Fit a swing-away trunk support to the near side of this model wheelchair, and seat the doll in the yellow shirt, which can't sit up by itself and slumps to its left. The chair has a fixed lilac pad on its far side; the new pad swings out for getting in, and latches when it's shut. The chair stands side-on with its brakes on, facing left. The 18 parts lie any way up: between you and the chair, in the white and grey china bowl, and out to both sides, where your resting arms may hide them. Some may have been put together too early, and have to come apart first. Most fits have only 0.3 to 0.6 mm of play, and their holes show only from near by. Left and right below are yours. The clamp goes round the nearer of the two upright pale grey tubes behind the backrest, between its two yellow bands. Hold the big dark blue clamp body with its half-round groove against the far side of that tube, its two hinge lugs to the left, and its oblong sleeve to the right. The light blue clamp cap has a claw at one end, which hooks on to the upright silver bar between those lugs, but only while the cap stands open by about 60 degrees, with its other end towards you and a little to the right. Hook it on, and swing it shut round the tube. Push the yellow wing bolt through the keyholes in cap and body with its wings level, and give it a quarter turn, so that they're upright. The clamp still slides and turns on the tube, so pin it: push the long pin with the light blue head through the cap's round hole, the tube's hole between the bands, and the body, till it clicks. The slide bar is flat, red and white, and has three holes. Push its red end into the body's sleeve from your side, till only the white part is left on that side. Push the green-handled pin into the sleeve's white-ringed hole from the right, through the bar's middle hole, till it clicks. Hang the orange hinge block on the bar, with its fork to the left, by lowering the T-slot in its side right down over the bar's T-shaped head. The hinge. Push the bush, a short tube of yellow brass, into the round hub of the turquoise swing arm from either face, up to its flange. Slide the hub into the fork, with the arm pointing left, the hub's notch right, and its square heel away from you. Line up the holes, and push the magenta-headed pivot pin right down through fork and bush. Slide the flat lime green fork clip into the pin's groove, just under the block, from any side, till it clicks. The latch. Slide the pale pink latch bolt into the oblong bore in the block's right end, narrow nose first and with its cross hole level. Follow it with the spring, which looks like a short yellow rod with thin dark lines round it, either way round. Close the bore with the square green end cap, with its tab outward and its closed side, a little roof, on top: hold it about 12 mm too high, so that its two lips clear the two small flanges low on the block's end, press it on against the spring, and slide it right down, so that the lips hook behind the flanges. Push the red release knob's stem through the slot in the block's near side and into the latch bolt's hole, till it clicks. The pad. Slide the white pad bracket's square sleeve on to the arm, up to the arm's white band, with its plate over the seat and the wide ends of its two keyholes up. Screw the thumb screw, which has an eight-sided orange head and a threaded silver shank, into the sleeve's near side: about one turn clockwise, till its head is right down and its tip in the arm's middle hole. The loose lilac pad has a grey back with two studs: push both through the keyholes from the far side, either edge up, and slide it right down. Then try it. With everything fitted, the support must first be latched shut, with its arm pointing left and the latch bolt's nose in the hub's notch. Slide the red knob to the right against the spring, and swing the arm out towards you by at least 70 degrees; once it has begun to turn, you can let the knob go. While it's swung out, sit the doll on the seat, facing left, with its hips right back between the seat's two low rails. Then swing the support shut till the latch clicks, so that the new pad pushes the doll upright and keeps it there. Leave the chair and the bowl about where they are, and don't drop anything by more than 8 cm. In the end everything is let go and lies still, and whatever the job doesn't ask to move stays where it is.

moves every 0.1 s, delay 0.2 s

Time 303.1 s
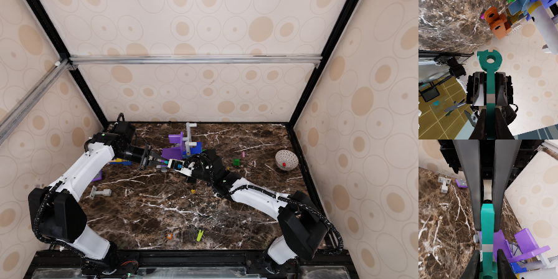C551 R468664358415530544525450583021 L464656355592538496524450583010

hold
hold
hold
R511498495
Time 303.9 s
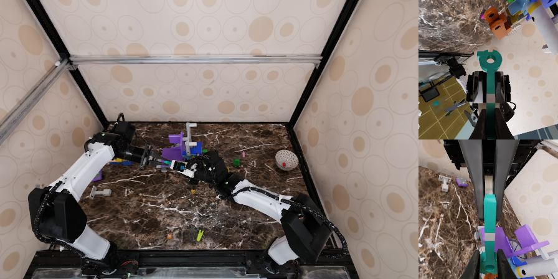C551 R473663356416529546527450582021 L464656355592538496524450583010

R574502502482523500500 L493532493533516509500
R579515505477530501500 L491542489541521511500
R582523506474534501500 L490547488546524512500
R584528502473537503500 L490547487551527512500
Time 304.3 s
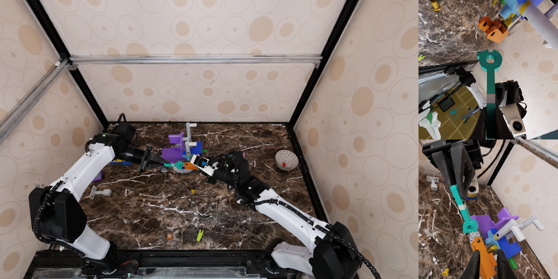C551 R496656357426529560547458578021 L463662354590544496536432564010

R585529499474539504500 L490545489555529512500
R585531495474540505500 L490543491557530511500
R585531492475540506500 L490544493557530512500
R582531490476539506500 L489544495558530512500
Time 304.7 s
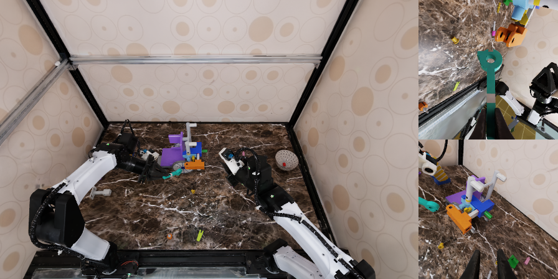C551 R519659358447537576573475563021 L460674349584553496553419525010

R577532487477538506500 L489543497558531513500
R567529486479533505500 L489542499558531513500
R560525486480530505500 L489541500558531514500
R550519487483525505500 L489540500556530514500
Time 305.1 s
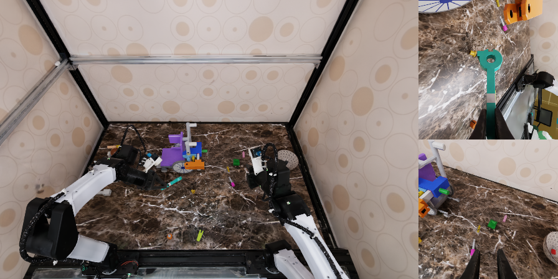C551 R547665357481551584596492527021 L457688344577563503559429462010

R542510489486521505500 L489538501555529515500
R531504491490515504500 L490534503551526515500
R524501492492512503500 L491532504547524514500
R512501494494506502500 L493531506538519512500
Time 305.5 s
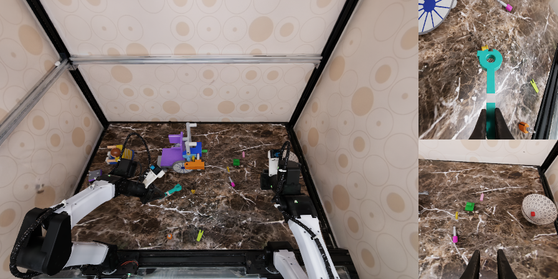C551 R562670354499562579600499502021 L453701340572569513550463421010

R505499496496503501500 L494531507530515509500
R501497498 L497527508521510506500
R501496498 L498525508514506504500
R501496499 L499516507510503503500
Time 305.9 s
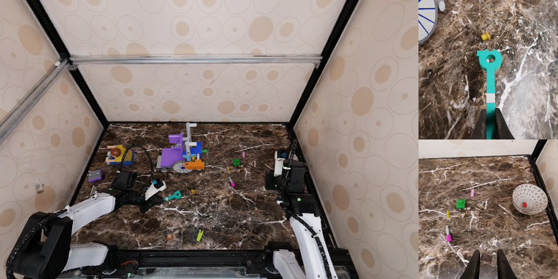C551 R565671353502565576600501497021 L451711339568570521538491408010

R501495499 L499509506508502502500
R501496499 L500505504506501501500
R500498499 L499506501504501501500
L499507499
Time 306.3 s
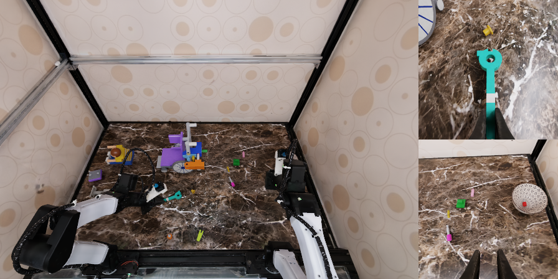C551 R565670353502565576600501497021 L451713341568569524536497407010

L499508497
L499507497
L499504499
hold
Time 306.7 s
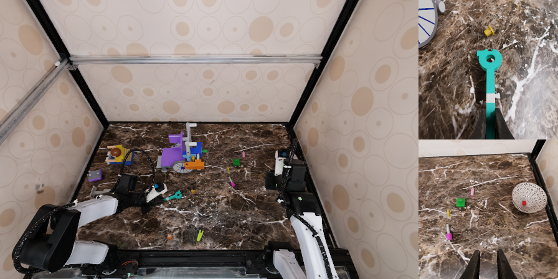C551 R565670353502566575600501496021 L451714341568569525536499407010

hold
hold
hold
hold
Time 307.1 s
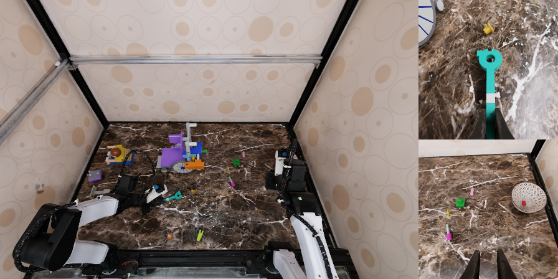C551 R566670353502566575600501496021 L451715341568569526536500407010

L500504499
L500507499
L500508499
L501508500499500500500
L501506501
L501506501
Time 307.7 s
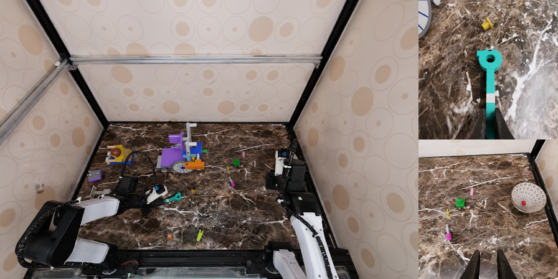C551 R566670353502566575600501496021 L451717340567570525536499407010

L501504501
L501502501
L501501499
L501501498
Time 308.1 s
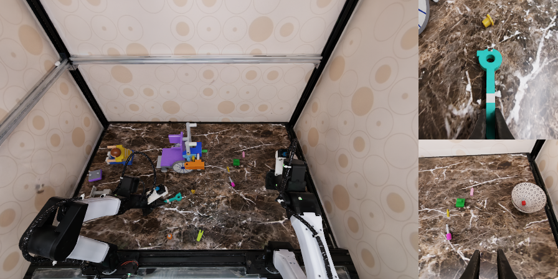C551 R566670353502566575600501496021 L451719341568569525536499407010

L500501498
L500501498
L500501498
hold
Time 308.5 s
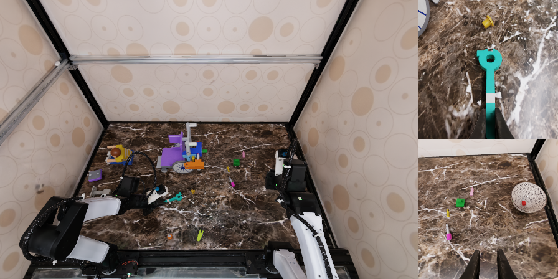C551 R566670353502566575600501496021 L451719341568569525535500406010

hold
L499501498
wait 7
L500501499499499500514
L500501499499499500510
L500500500499500500506
L500499502
L500499502
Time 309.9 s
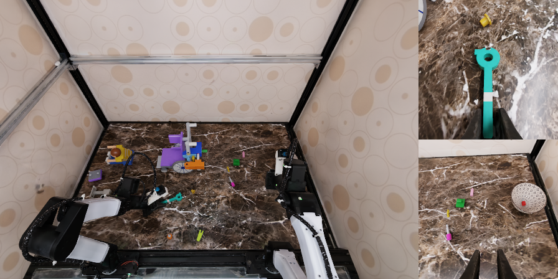C551 R566670353502566575600501496021 L451719340568569525535499406020

L500499502
L500499502
L500500502
L500499502
L500499502
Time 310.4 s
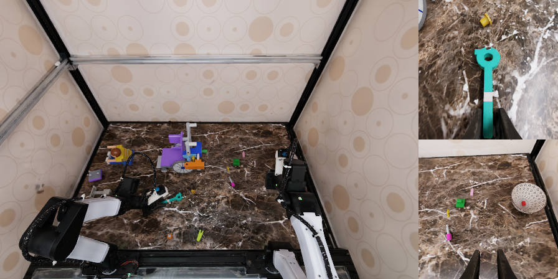C551 R566670353502566575600501496021 L451719340568570524535498407020

L500499502
L500500502
L500499502
L500500502
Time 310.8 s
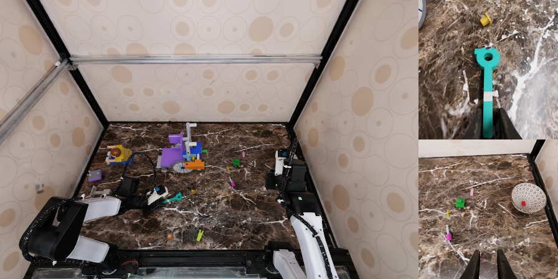C551 R566670353502566575600501496021 L451719340568570524536498407020

L501499502
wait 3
L494493499
L487486496
L488479499502505507500
L494473503503510513500
L513477509505519525504
L525485509505524535500
